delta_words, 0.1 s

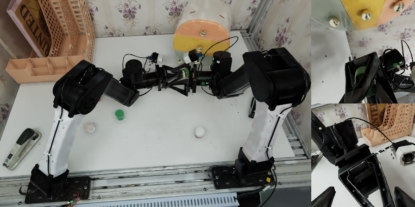R 62 599 486, -99 12 12, 15 24 96, 88. L 87 605 507, 98 -1 21, 2 -99 -15, 30. Camera 718, -1 85 53, 100 1 0

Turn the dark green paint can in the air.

R open 1 L left 4 up 4 near 6 tipaway 5 tipleft 1 close 30
